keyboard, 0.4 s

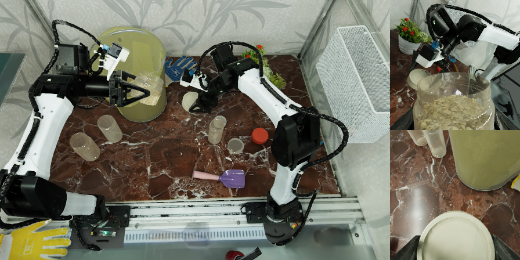R 2 699 485, -69 73 3, 10 6 99, 79. L -138 539 412, 96 24 13, 24 -54 -80, 78. Camera 887, 1 89 46, 100 -1 0

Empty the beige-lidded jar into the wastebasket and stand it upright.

R> d9 f39 w39 i1 e8 l4 x41 L> a18 r19 w41 k7 q7 j1 x40
